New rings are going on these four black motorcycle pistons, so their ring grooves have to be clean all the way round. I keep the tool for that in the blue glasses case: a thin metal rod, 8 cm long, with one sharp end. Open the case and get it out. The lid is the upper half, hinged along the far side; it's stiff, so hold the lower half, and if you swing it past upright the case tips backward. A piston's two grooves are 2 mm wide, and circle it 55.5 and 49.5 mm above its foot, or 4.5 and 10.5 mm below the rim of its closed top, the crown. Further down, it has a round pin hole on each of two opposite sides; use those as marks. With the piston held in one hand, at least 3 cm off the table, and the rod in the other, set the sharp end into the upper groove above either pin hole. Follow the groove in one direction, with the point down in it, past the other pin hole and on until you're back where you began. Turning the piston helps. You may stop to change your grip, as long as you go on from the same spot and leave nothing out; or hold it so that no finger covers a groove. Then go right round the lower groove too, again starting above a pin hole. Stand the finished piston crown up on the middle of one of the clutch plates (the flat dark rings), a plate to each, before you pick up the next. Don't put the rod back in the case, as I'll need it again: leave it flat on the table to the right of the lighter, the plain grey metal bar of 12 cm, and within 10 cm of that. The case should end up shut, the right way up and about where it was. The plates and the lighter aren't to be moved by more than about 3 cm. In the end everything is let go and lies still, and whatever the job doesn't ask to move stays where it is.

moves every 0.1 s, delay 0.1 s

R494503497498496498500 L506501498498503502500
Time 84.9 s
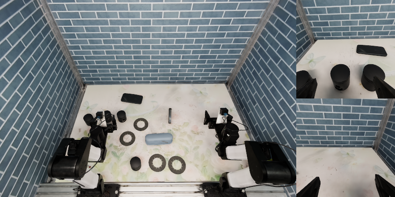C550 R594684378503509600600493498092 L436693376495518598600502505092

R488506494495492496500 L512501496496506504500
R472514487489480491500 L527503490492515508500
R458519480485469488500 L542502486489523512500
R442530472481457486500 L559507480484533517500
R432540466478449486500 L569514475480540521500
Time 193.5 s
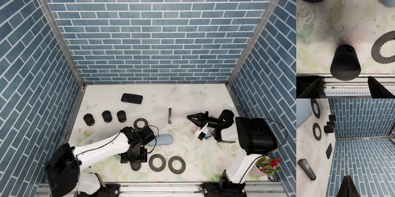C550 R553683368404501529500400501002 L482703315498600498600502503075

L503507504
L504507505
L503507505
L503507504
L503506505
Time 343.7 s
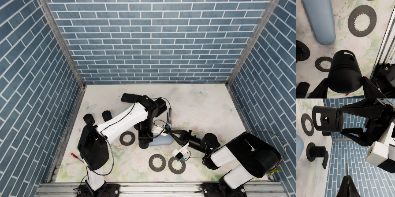C550 R525681343407496536502400494002 L494684334494600493483492402056

R489514467494456496499 L515495481505582491490
R487517466493457495499 L515495480504582492490
R483520466491461494499 L516496483504575492490
R483520467490466494499 L516497485504567492490
R483520470489473494499 L515498491504554493490
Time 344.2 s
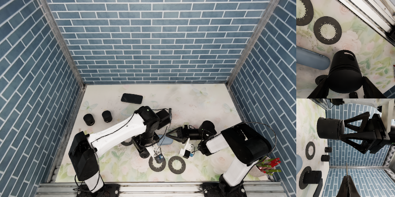C550 R521679338400497494504401490002 L495682322494600495413492451056

R483520472489478494499 L515499495504543493490
R486519477489485494499 L515499502504527494490
R488518483489491494499 L514500506504515494490
R493518488489495494499 L514499509505507494490
R495518491489497494499 L513499510505504494490
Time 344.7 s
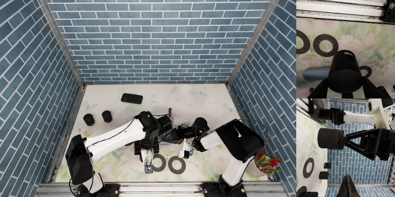C550 R515680332404498473505401491002 L495682317494600495400494492056

R497518494490498494499 L514499510505502494490
R497518494490498494499 L514499510505501494490
R497517494490498494499 L512499508504500495490
R498516493491498495499 L509499506503500496490
R498515494492499496499 L506499504
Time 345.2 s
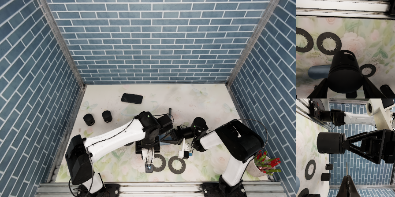C550 R514681331404499472503400495002 L498682319498600498400498495056

R500512495494499497499 L503499502
R501507496496500498499 L501499501
R501503498
hold
hold
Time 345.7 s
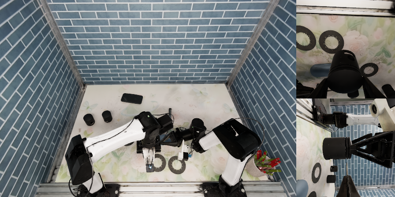C550 R514684330404500471500400500002 L498682319499600499400499495056

hold
R499500498500499500499
R498500496
R497499495
R498499496501499500499
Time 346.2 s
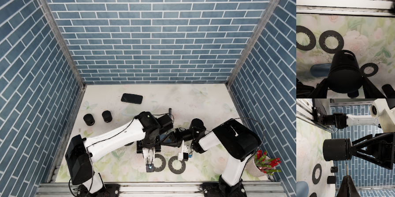C550 R514685329405500470500400501002 L498682319499600499400499495056

R498498497501499500499
R498498497
R498497497
R499496498503498501499
R500496498503498502499
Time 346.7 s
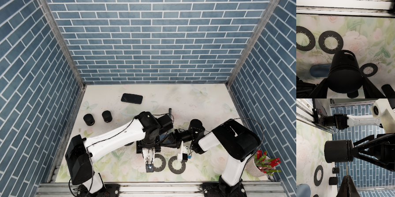C550 R513686329405501470498400503002 L498682319499600499400499495056

R500495498503498502499 L502499501
R500495498503498502499 L502499500
R500496499503499501499
R500496499
R500496499
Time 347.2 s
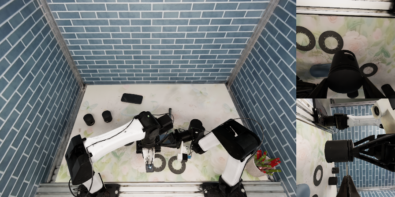C550 R513685328405501470499400501002 L498682319499600499400499495056

R500497499
hold
hold
hold
hold
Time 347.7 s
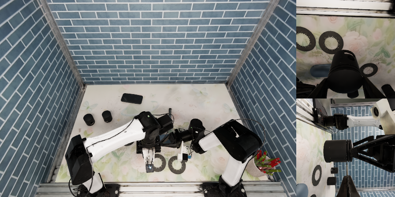C550 R513684328405501470499400500002 L498682319499600499400499495056

hold
hold
R500499499
R500497499
R500497499
hold
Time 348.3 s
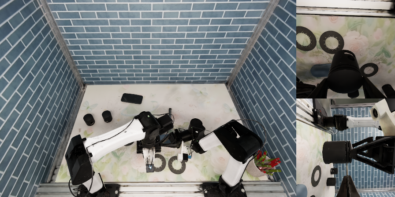C550 R513684328405501469499400500002 L499682319500600499400499495056

R500500501
R500501501
hold
hold
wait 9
L500500501500491501490
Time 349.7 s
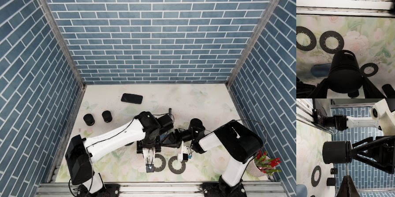C550 R513684328405501469499400500002 L499682319499600499400499495056

L499500501500481501490
L499500500500465501490
R500502500498500500499 L499501500499452501490
R500502499 L498501499499443501490
R500502498 L496501499499438502490
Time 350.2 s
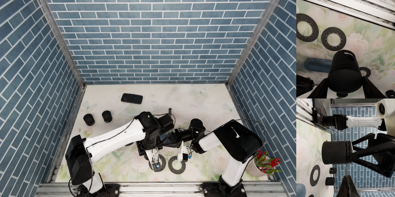C550 R513684328405500469501400498002 L500681319501600500409501458056

R500502498498498499499 L496501499498435502490
R500502497 L495501498498434502490
R500502497 L495502498498433502490
R499502497 L495502498498433502490
R499502497 L495502498498433502490
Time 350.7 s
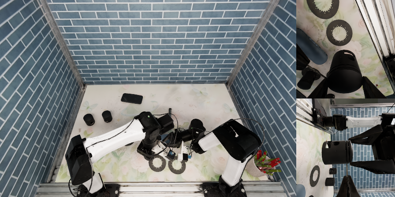C550 R513684328405500469501400498002 L500681319501600500457501410056

R499502497 L495502498498433502490
R499502498 L495502498498433502490
R499502498 L495502498498433502490
R499502498 L495502499498433502490
R500502499 L495502499498433502490
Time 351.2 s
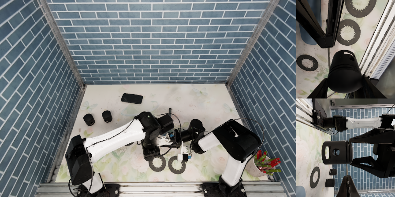C550 R513684327405500468501400499002 L500681319501600500534499406056

R500502499 L495502499498433503490
R500502500 L495502499498433503490
R500502500 L494502499498433503490
L494502499499433503490
L494502499499432503490
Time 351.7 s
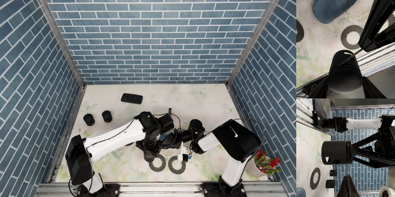C550 R513684327406500467500400499002 L501681319502600499594498465056

R500502501 L494502499499433503490
R501502501 L494502499499433503490
R501502501 L494502499498433503490
R501502501 L493502499498433503490
R501502501 L492502499498433504490
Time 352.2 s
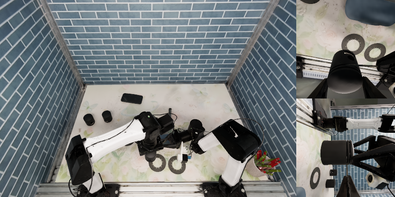C550 R513684327405500468500400499002 L501681319502600499591498542056

R501502501 L492502499498442504490
R501501501 L492502499499451504490
L492502499499467504490
L492502500499480504490
L491502500500489504490
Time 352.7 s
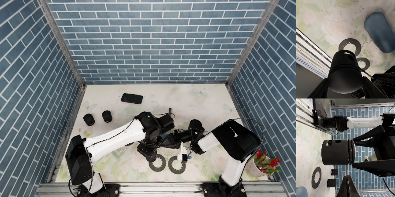C550 R512685327405500468500400500002 L501681319503600499558499581056

L491502500500494504490
R501498499 L491502500500496504490
L491502500500498505490
L491502500500499505490
L491502500500499504490
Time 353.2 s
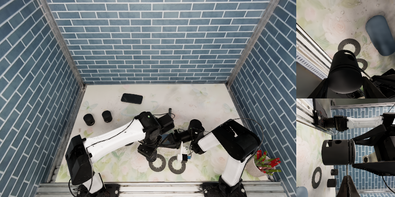C550 R513685327405500468500400500002 L501681319503600499552500585056

L493501500500500504490
L494501500
L496501501
L498501501
hold
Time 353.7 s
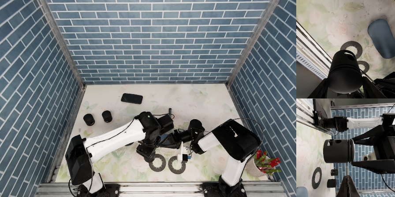C550 R513685327405500468500400500002 L499681319499600498552502585056

hold
L502501501
L502501501
L502501500
L502501500
L502501500
L502501500
L502501500
R504499506500502500499 L502501500
R510499511500505500499 L502501500
R515499512500504500499 L502501500500507499490
R518498512500504500499 L501500499499514500490
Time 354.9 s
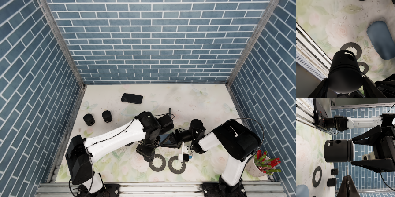C550 R515685328405500469500400501002 L499682320499600500552500585056

R516498511 L500500497498528500490
R514498508 L499500496498538500490
R509499507 L499499495498553500490
R506499506 L499499495498564500490
R503500506 L499499494498571501490
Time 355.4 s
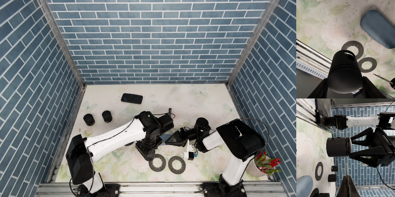C550 R521684330405500469500400500002 L500682320499600500585501553056

R501500506 L499499494498575501490
R499500506 L499499494498577501490
R499500507500503500499 L499499494498579501490
R499500507500503500499 L499499494498579501490
R499499507500503500499 L499499494498580501490
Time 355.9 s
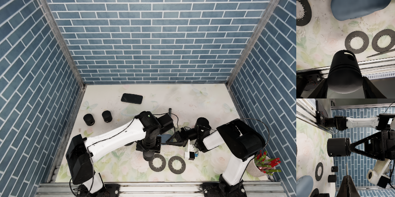C550 R521684330405500468500400500002 L500682320499600501594501467056

R498500508500503500499 L499499494498580501490
R498500507500503500499 L499499494498580501490
R498499507 L499499494498580501490
R499499506 L499499494498580501490
R499500505 L499499494498580501490
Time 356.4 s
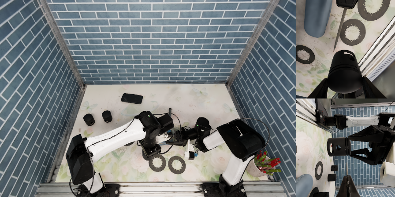C550 R521684331405500470500400500002 L499682320499600501538501407056

R500500504 L500499493497579500490
R500500503 L500499493497579500490
R500501502 L500499493497579500490
R497501500 L500499493497580500490
R495501499 L500499493497580500490
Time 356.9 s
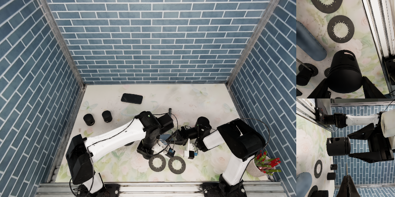C550 R521684332404500471501400499002 L499682321499600502440501420056

R491501497 L500499493497572500490
R488502496 L500499493497563500490
R489502495 L500499493497545500490
R490502496 L500499492497533500490
R491502497 L501499492497525499490
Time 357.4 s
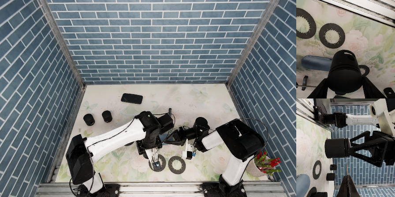C550 R518684331404500471501400498002 L499682321498600502403499476056

R490502496 L501499492496522499490
R492503497 L501499492496516499490
R492503497 L501499492496510499490
R491503497 L501499492496505499490
R492503497 L501499492496503499490
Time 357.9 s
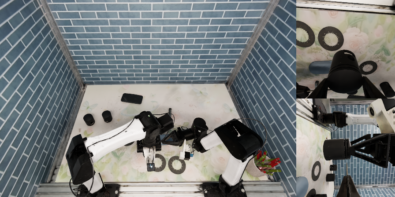C550 R516684331404500472501400498002 L499682321498600502400499493056

R495503497 L501499492496502499490
R497503498 L501499492497502499490
R498502498 L501499492497501499490
R498502497 L501499492497501499490
R498503497 L500499493
